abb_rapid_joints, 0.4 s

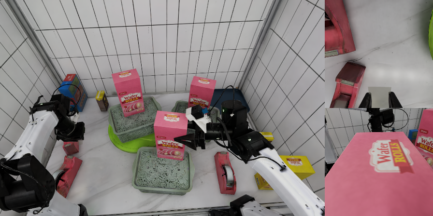R joints 19 59 56 -20 -56 -17, 226 -80 323, 22 95 -22, 97 -23 -4, 61. L joints 9 94 85 -71 1 1, 326 353 158, 15 0 -99, 12 -99 1, 22. Camera -94 -15 818, 66 -2 -75, -6 -100 -2
T_ROB_R: MoveAbsJ [19.1,59.0,55.6,-19.6,-55.6,-17.5], vmax, fine, tool0;
T_ROB_R: g_MoveTo 60.8;
T_ROB_L: MoveAbsJ [8.7,94.2,84.5,-71.3,0.7,1.4], vmax, fine, tool0;
T_ROB_L: g_MoveTo 22.4;

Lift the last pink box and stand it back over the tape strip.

T_ROB_R: MoveAbsJ [7.3,54.6,56.4,-27.8,-61.6,-22.5], vmax, fine, tool0;
T_ROB_R: g_MoveTo 50.2;
T_ROB_L: MoveAbsJ [-2.1,88.1,81.5,-75.6,-1.1,-5.1], vmax, fine, tool0;
T_ROB_L: g_MoveTo 16.2;
